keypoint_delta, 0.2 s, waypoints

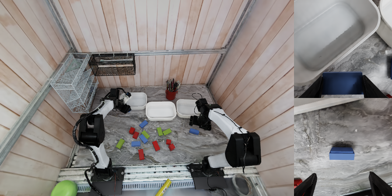R 334 796 383, 3 100 8, 95 -1 -32, 88. L -177 800 554, 36 85 39, 78 -4 -63, 62. Camera 897, -2 78 63, 100 2 0

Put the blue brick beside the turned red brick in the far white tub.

R500500500504500499496500501 L508489541447499557502492492
